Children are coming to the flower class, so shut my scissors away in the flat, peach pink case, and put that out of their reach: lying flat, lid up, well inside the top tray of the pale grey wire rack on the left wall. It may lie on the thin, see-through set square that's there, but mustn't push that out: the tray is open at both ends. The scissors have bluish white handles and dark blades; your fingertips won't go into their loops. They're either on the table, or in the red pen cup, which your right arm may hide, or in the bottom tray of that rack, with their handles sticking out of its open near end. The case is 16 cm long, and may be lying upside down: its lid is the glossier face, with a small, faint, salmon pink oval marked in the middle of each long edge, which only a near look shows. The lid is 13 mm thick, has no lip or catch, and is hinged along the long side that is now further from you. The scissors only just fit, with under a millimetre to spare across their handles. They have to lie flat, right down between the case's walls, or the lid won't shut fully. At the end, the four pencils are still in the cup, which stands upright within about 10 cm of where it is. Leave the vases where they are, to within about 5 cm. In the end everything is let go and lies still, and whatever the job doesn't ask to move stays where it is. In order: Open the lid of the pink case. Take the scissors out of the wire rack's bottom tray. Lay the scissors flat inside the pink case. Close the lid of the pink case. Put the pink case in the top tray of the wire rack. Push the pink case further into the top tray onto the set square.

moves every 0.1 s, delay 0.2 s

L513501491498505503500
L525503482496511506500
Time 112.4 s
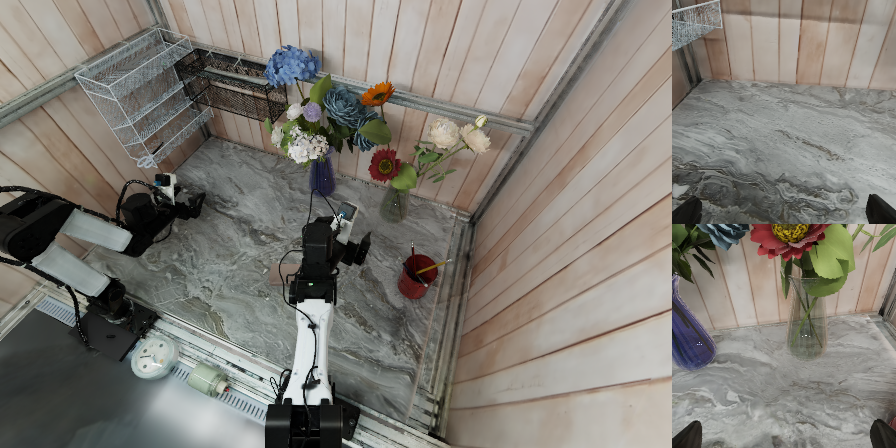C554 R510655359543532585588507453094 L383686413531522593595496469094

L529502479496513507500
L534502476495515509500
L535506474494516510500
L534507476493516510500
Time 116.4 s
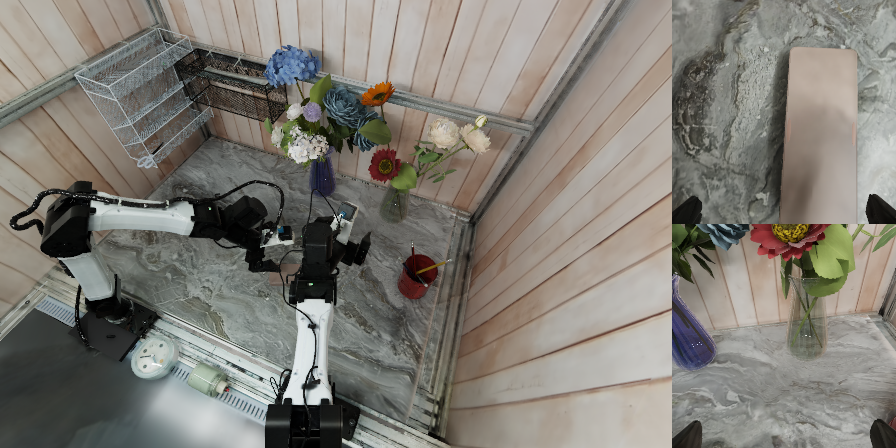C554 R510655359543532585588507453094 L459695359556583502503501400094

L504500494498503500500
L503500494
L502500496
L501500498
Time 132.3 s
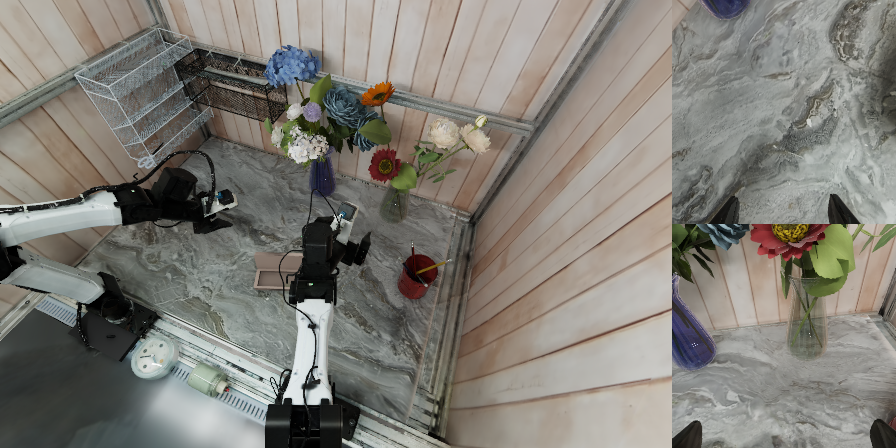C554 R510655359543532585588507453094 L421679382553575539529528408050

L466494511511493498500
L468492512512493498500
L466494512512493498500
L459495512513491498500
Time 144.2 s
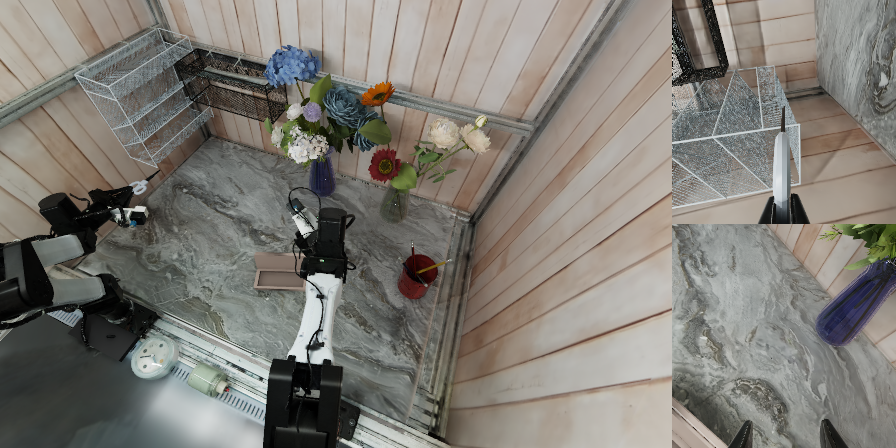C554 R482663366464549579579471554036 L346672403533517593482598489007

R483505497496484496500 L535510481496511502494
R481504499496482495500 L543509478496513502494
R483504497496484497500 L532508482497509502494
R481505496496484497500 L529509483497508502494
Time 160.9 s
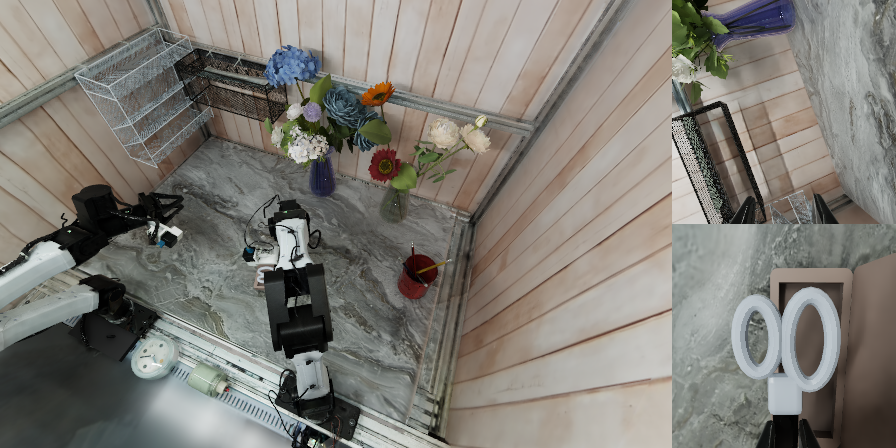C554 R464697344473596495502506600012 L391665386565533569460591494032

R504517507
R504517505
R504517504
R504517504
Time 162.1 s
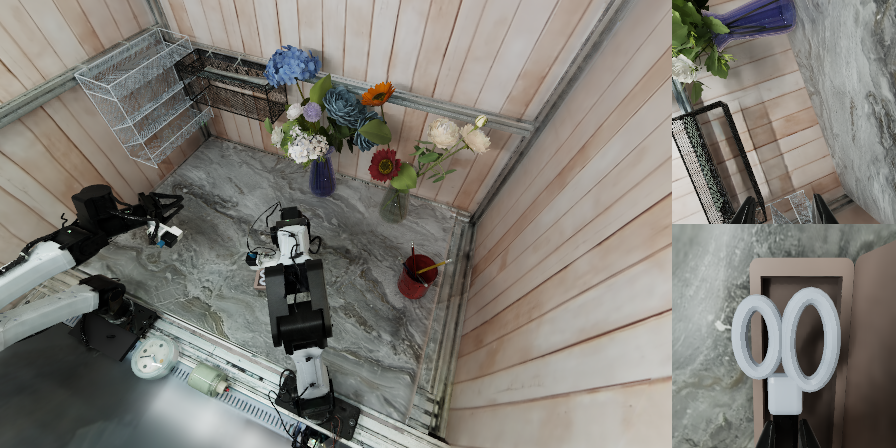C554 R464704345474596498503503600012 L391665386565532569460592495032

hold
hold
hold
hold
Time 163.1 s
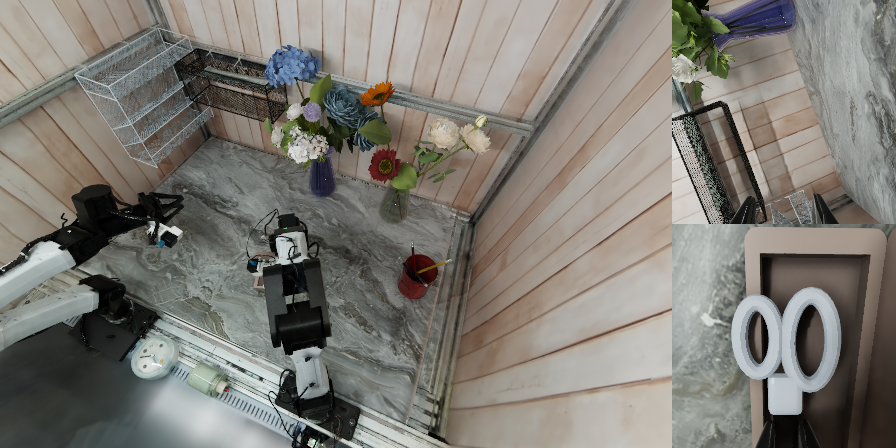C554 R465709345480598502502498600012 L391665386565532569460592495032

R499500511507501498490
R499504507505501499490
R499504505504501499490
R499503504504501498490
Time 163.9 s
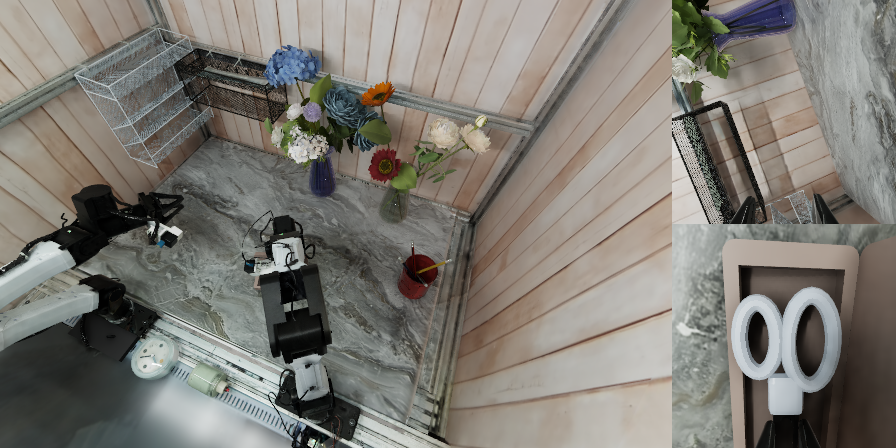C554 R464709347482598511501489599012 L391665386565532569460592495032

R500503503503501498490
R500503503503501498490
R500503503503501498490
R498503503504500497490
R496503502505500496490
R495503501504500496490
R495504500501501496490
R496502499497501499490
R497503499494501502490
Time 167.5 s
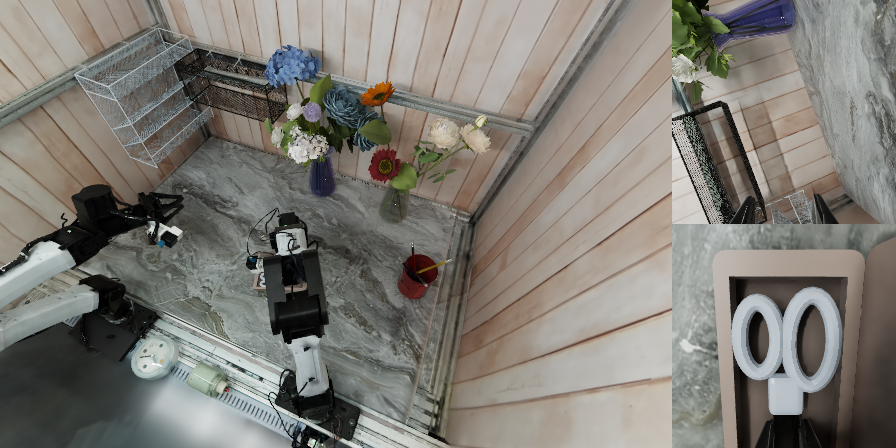C554 R462712346474597496502505600019 L391665386565532569460592495032

R502468508504501498505 L509503497494498499514
R501454511505501499505 L518506494488496499514
R500450514507501499500 L521506493486495499508
R500443513509501499500 L518510495483493500500
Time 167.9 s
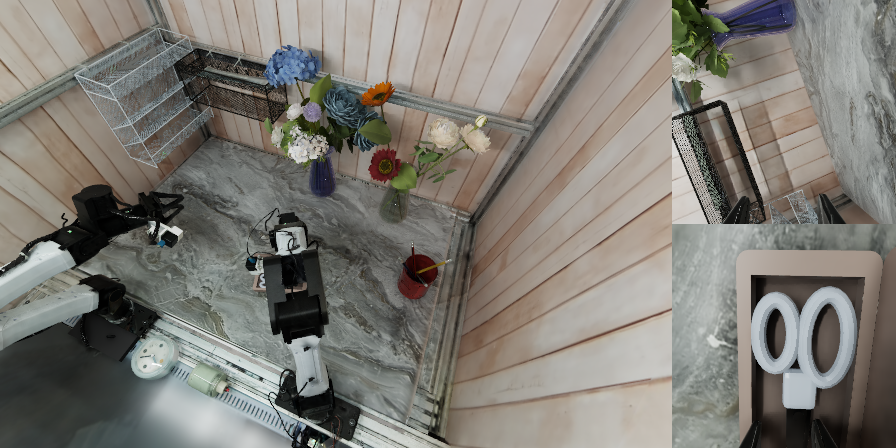C554 R462710344475596491502510600028 L392665385565533568461592493042

R501439511509501499500 L514514497480490500500
R501439510509501499500 L515514495480490500500
R511444504509503500500 L517514494479490500500
R522450495508506500500 L518516493478490501500
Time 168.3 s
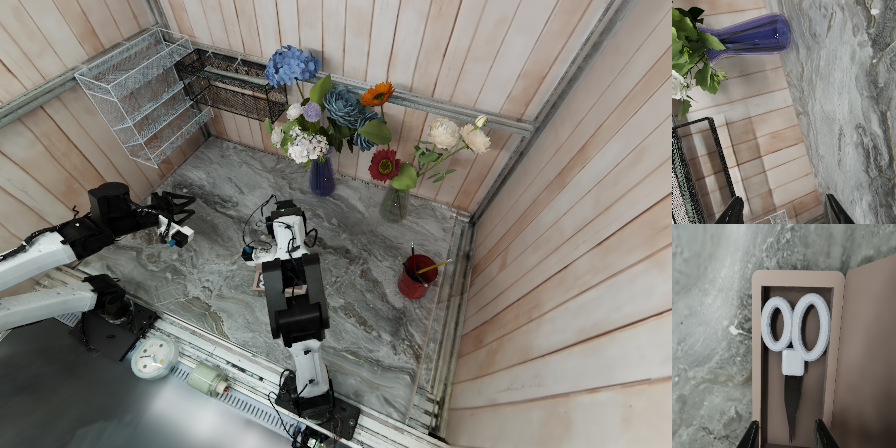C554 R462698346475596491502510600029 L401666383564542564462590479046

R526458493508507500500 L515513493481491500500
R532463492509508501500 L514513493482491500500
R534470489509508501500 L514514492482491500500
R538475485508508502500 L517513491481492501500
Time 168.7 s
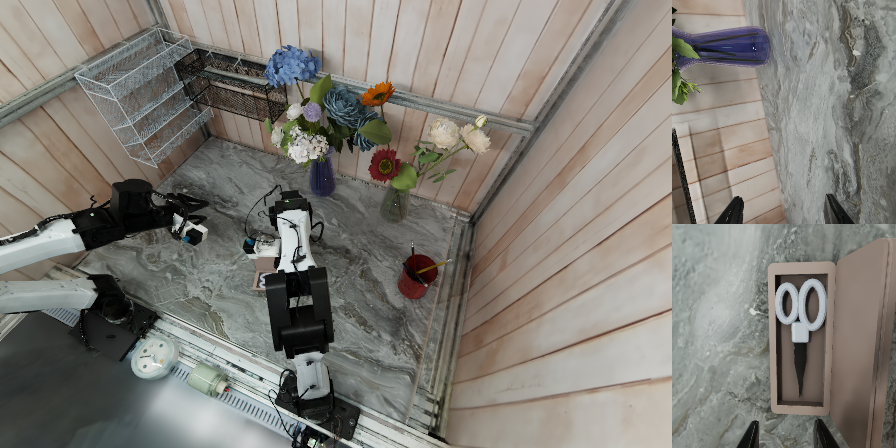C554 R467687343474596493507509599029 L409670381561554558464584459046

R527479492508506501500 L511510494486494501500
R527479493509505500500 L510510493486494501500
R529479491509505500500 L511511492485494501500
R536478486509507501500 L518512489482494501500
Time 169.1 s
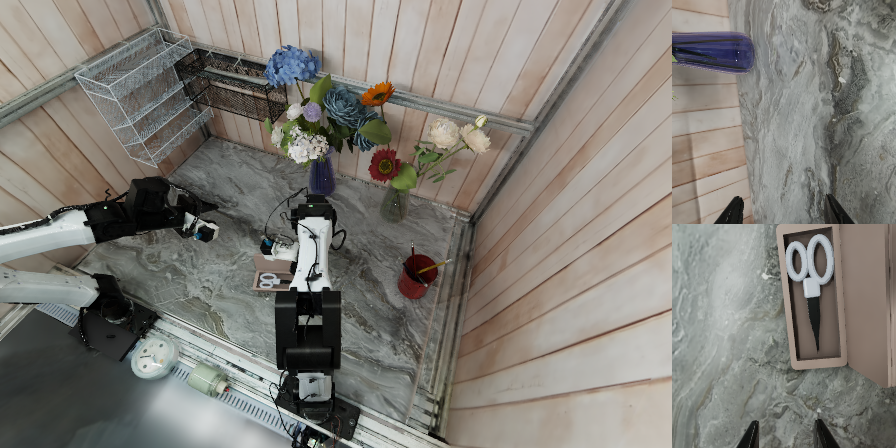C554 R477683337471596495517510598029 L414672380558562553468577445046

R529479492510506500500 L512510491486495501500
R528480491509505499500 L512511491485495501500
R529481489509505499500 L513512490484495501500
R537480485508507500500 L519513488482495501500
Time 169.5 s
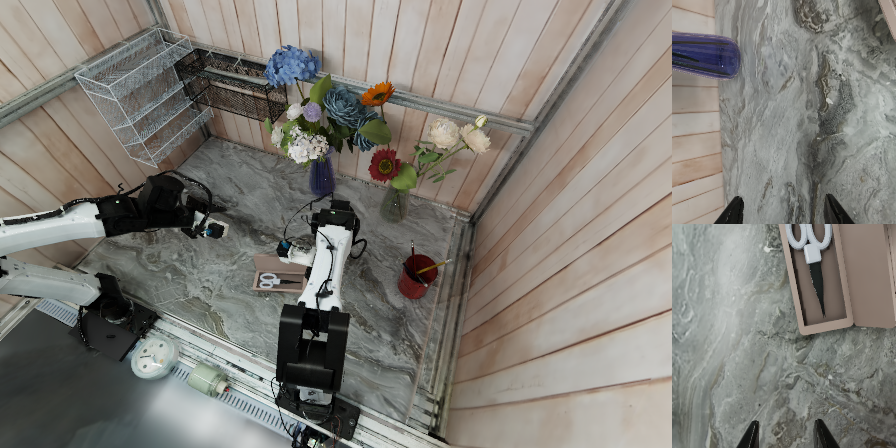C554 R487680333469595499525510596029 L420674378557568547471570435046

R529481490509505498500 L513511488486497501500
R527481489508504498500 L513511487485497501500
R528481487508503498500 L515511487483497501500
R538479484508506498500 L521512486481497501500
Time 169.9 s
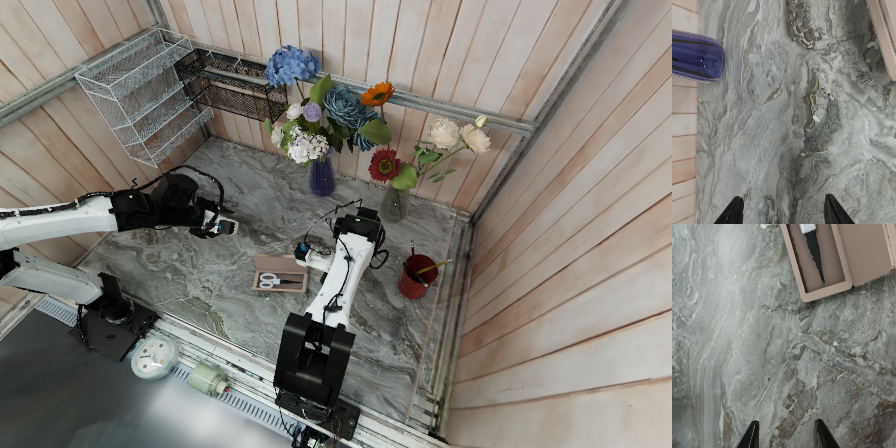C554 R496677327466594502533510594029 L425676377554573541476560424046

R530480489508504497500 L514511486485498501500
R516482497509500495500 L517513483482497501500
R505485503509497494500 L522515481478496500500
R504486505509498494500 L531516480473495500500
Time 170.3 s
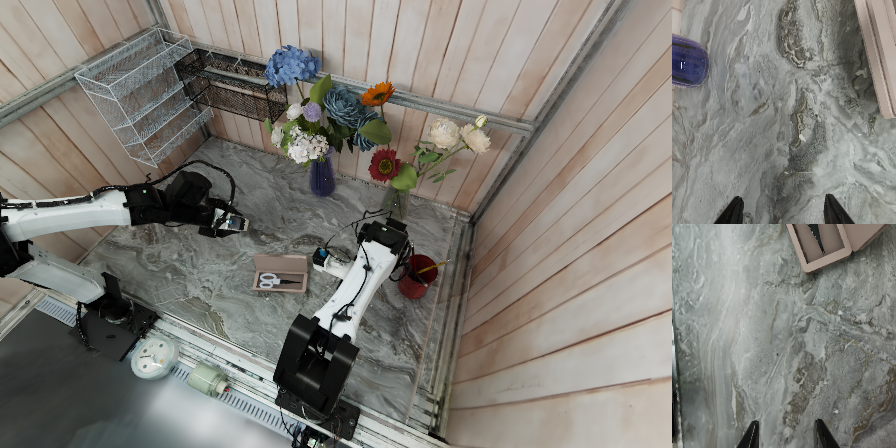C554 R505675322463593505540511591029 L431678375554578533480549415046

R504487505508499494500 L532518478470494500500
R505487505508499494500 L531518476469494500500
R505489506507499494500 L531517475469493500500
R505493505505500496500 L529516475470494501500
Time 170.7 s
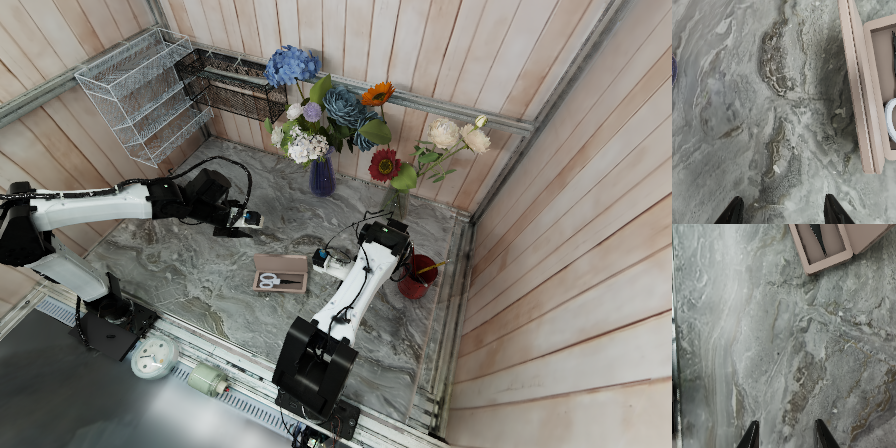C554 R505673322463593506539509592029 L441681373554582519487530406046

R504499504502500497500 L525515476473495501500
R504502503 L520513478476496501500
R504502502 L510511481483498502500
R503502501 L508509483485499502500
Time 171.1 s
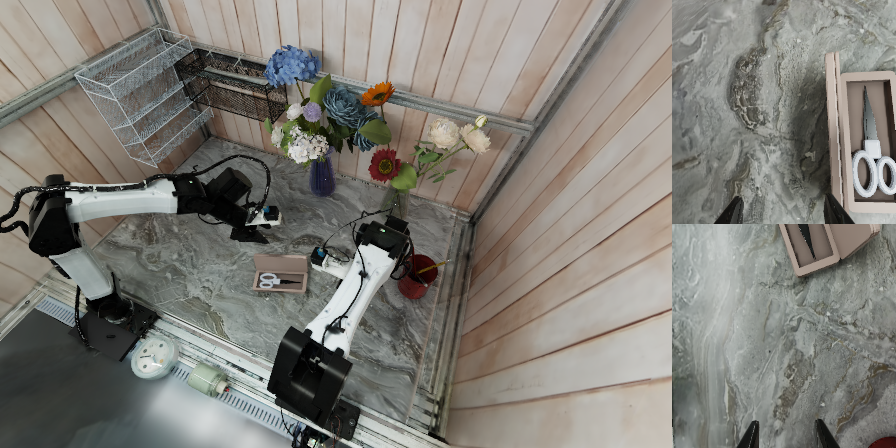C554 R506671322466593511539503592029 L452684369555583502495506400046

R502501500 L507509484487500502500
L509509485487500502500
L508510485488500502500
L506510485489501503500
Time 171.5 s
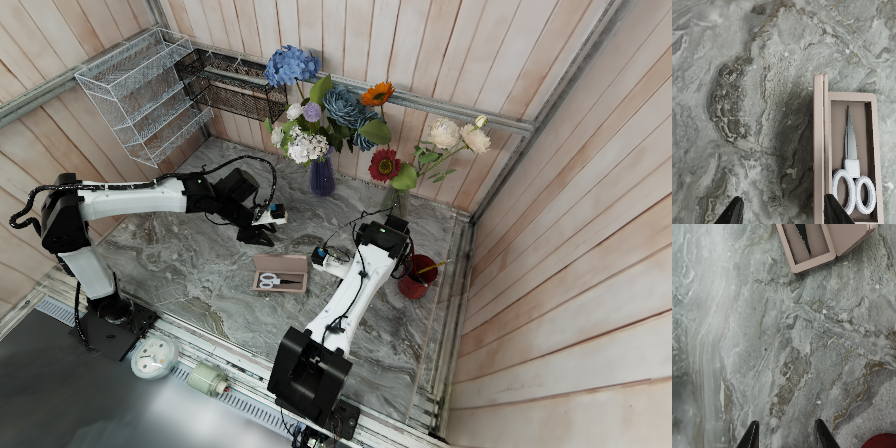C554 R506671323467594511538502592029 L455685367557582495499495400046

L506509486489501503500
L506509486489501502500
L504509487491501502500
L501509487493502503500
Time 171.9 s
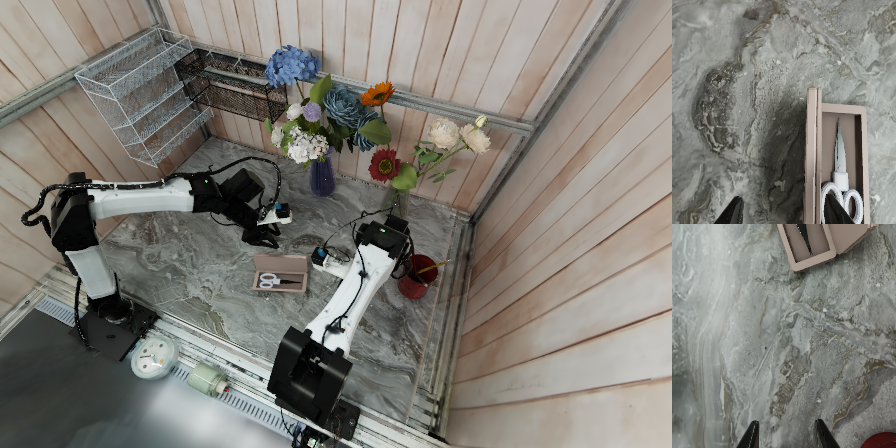C554 R506671323468594511538502592029 L459686366557581490501487401046

L500507489495502503500
L500507490496503502500
L498507490496503503500
L498508491496503503500
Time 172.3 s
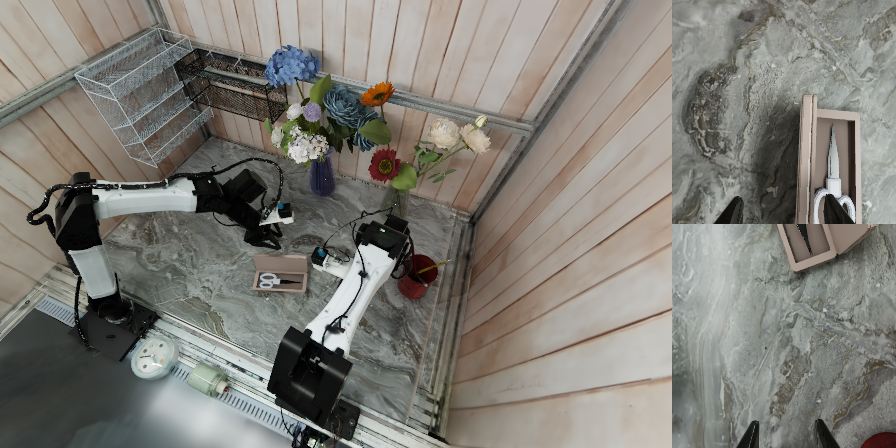C554 R506671323468594511538502592029 L460687365557581487502483401046

L498507492497502503500
L498505494498502502500
L498501497
hold
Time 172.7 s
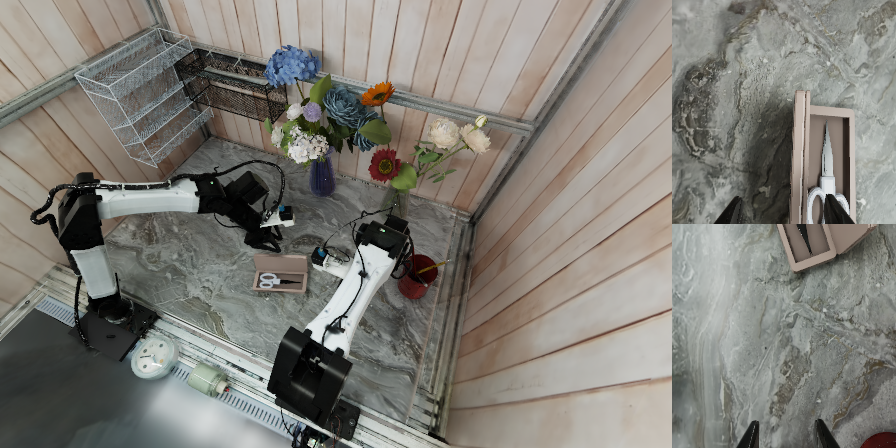C554 R506671323468594511538502592029 L460688364556581485501481402046

hold
hold
hold
hold
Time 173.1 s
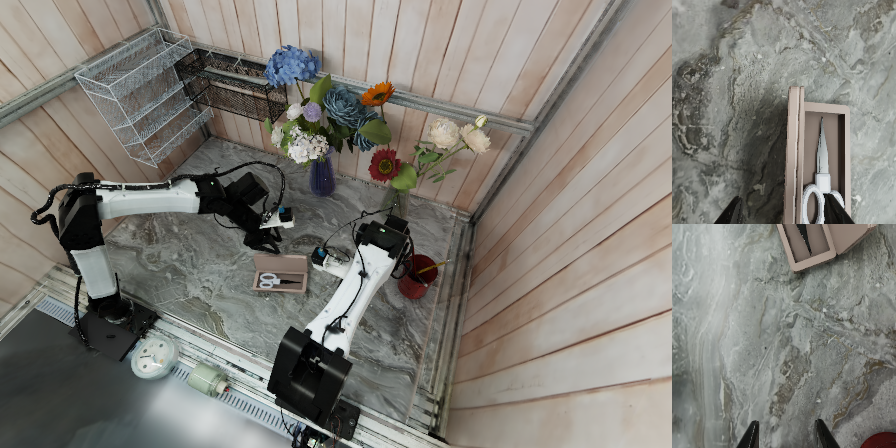C554 R506671323468594511538502592029 L459688363555582483500479402046

L502499499501501499500
L503499496501503499500
L505499493500504499500
L506499491500505500500
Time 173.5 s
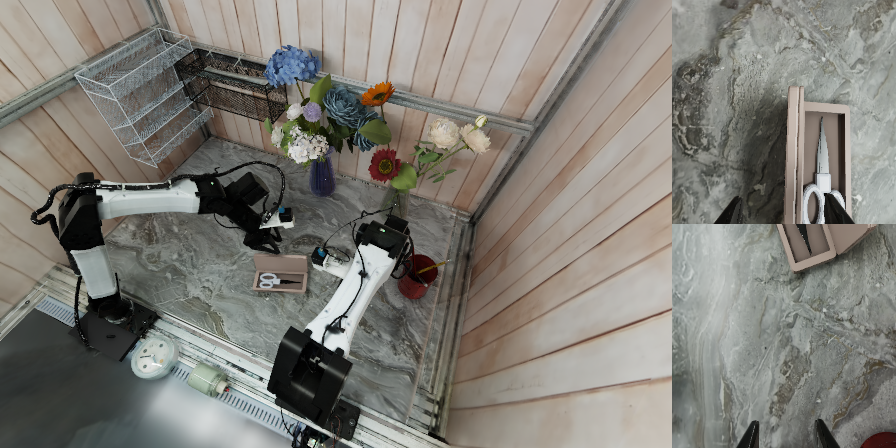C554 R506671323468594511538502592029 L459688363555582483500480402046

L504501493500504500500
L502502495
L499503497
L499503498
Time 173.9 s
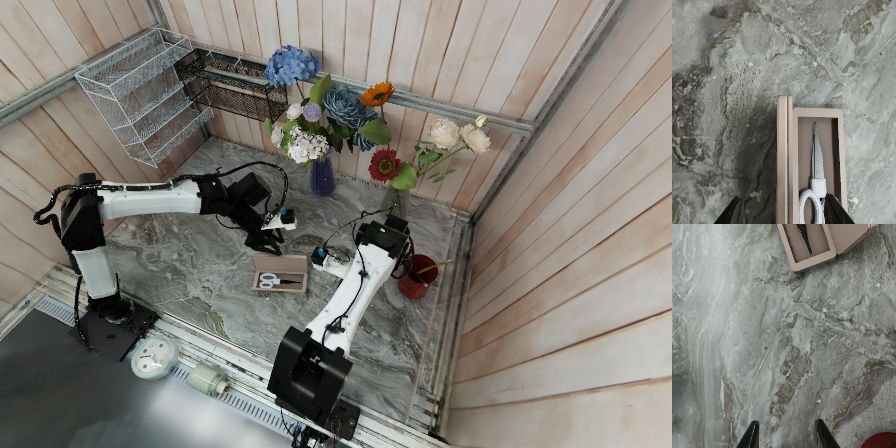C554 R506671323468594511538502592029 L461688361555581481496480402046

L499503498
L499503498
L499503498
L499503498
L499503498
L499502499
L499502499
L499502499
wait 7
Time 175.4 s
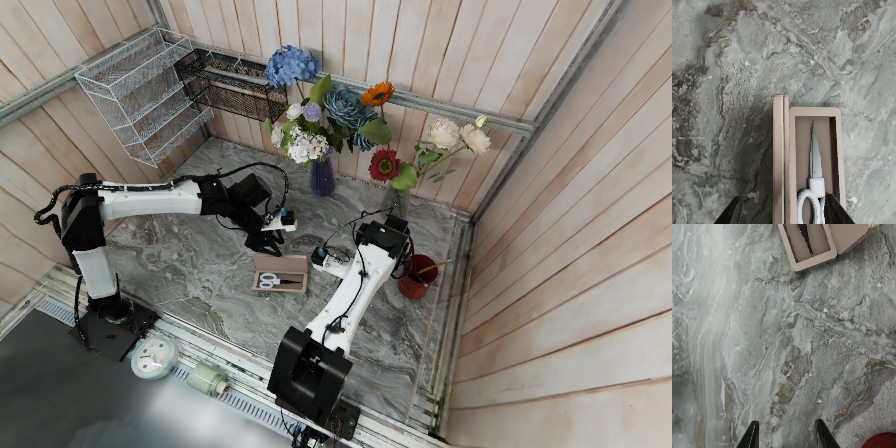C554 R506671323468594511539503592029 L461688360554582481495480402046

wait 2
L500507499
L500515498
L501521497
L503522498
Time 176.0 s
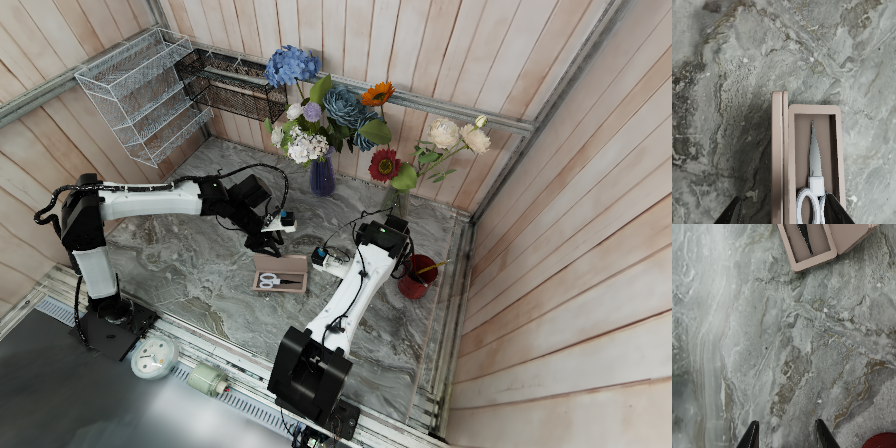C554 R506671323468594511539503592029 L460690360554582480495480402046

L506520499501499497500
L507519500502499497500
L508510502502499496500
L508503504502499496500
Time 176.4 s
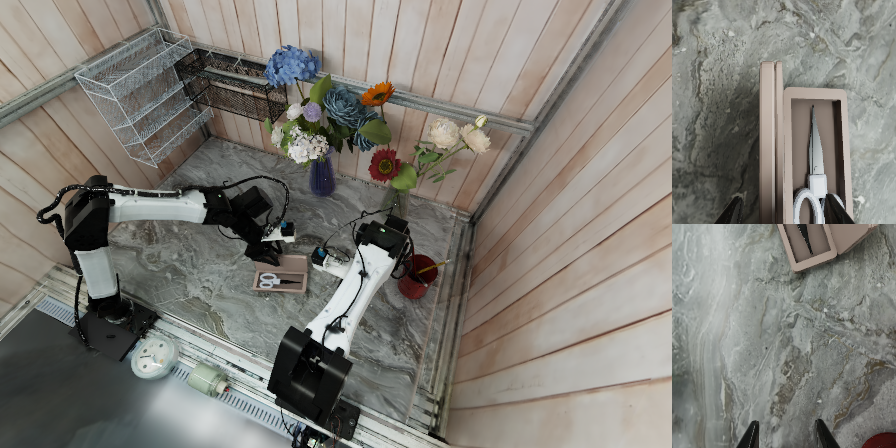C554 R506671323468594511539503592029 L458697358551583478494478403046

L507497505502498496461
L506495505502498497461
L505496505502499498480
L504496504502499498495
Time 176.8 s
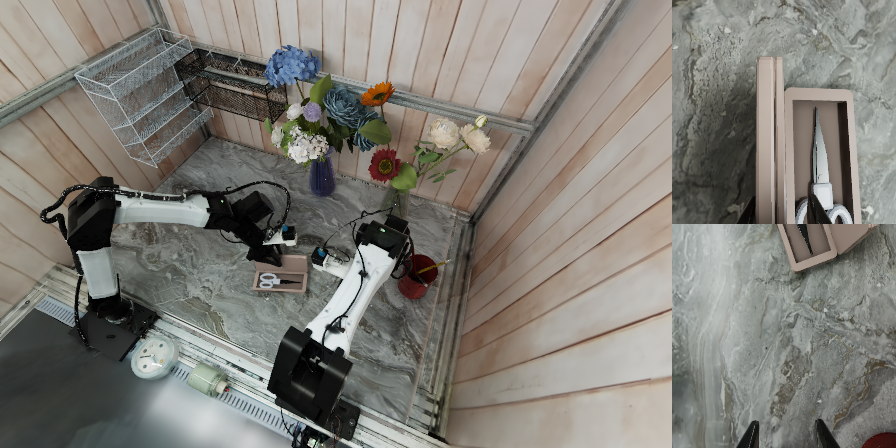C554 R506671323468594511539503592029 L459701357553582479494479402019

L504496504502499498495
L504496504502499498495
L503496500510499498490
L502495496518500498490
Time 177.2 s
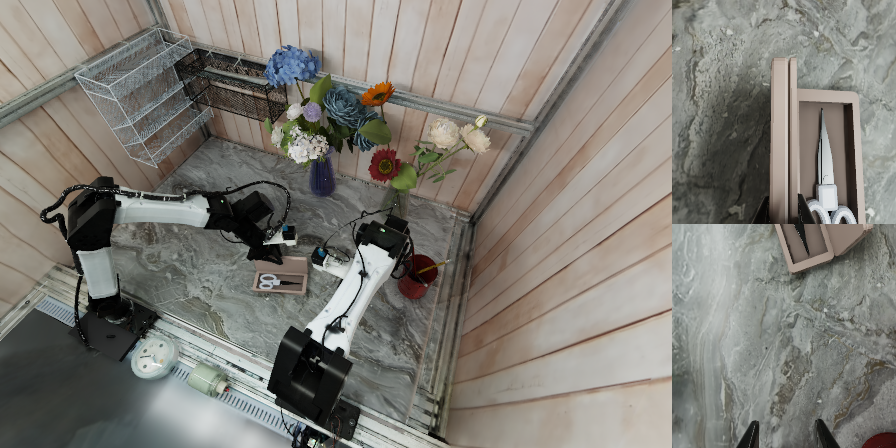C554 R506671323468594511539503592029 L459701357553582479494479402012

L501495492525500497490
L501495490528500497490
L500496492529500497490
L499496494530499498490
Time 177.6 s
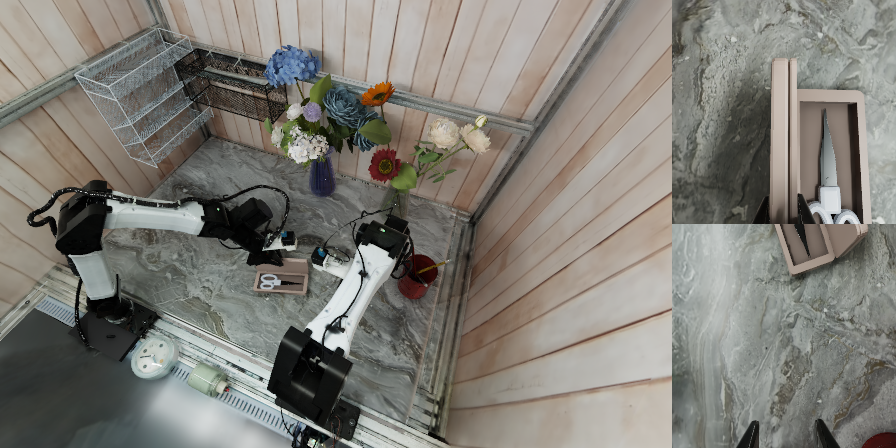C554 R506671323468594511539503592029 L460700355554584492494495400013

L498498496530499498490
L498498496530498498490
L497500496530498498490
L497500496530498498490
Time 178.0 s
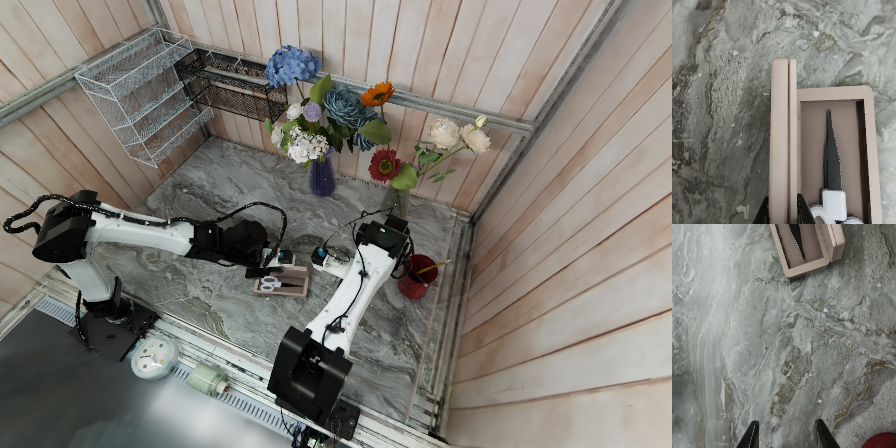C554 R506671323468594511539503592029 L460700351557581516493524403012

L497501497530498498490
L497502497529499498490
L497504496516498499518
L498506496504497500518
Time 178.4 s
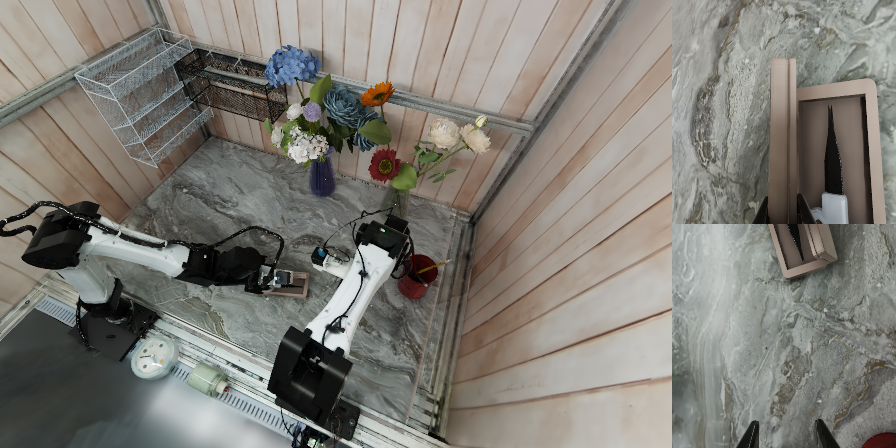C554 R506671323468594511539503592029 L460701347559572538493551414012

L498510493491497501531
L497513489483497501517
L497516484477498502523
L497517482474499503515
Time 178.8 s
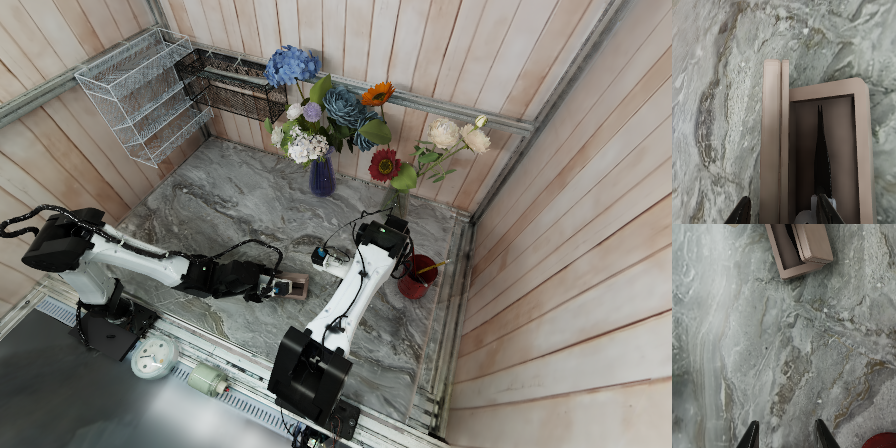C554 R506671323468594511539503592029 L460703344560569540493554416041

L497515484472499504514
L498512487471499504507
L492496492478499503523
L487481496486499502520
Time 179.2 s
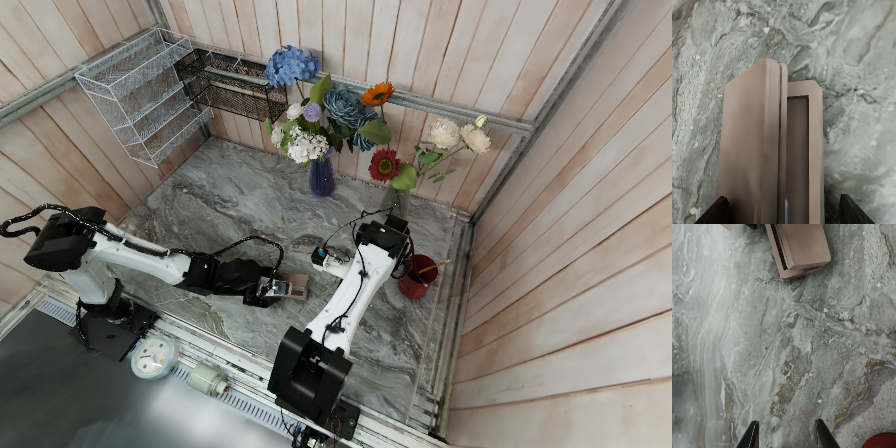C554 R506671323468594511539503592029 L459707338559578523493534406064

L478476501490500495511
L474472507491501487500
L469479512491501481500
L472484514490502478500
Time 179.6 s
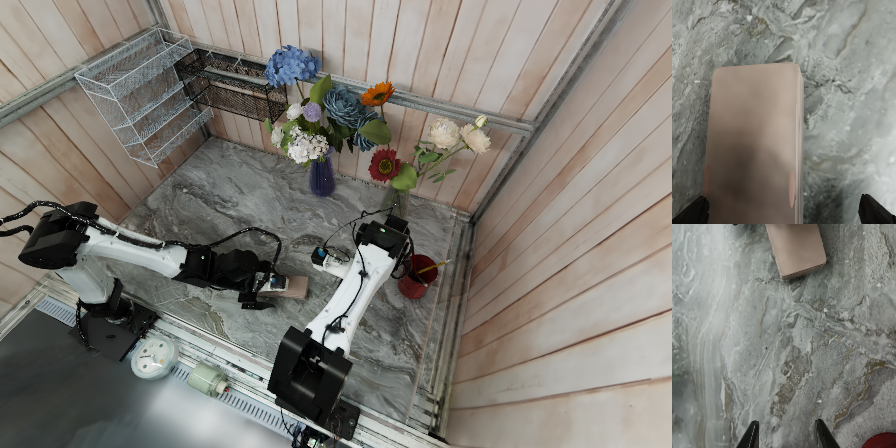C554 R506671323468594511539503592029 L455705337558580511493519402085

L478483512491504474500
L482477511491505471500
L485473510492506469500
L489471509494506469500
